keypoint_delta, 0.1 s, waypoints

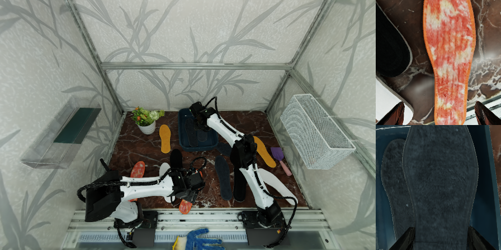R 94 766 616, 8 89 45, 100 -8 -2, 61. L -11 817 233, 10 98 20, 91 -2 -41, 79. Camera 878, 0 77 64, 100 0 0

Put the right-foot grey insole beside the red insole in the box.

R506539505509499495475505501 L517508498503501503493499505
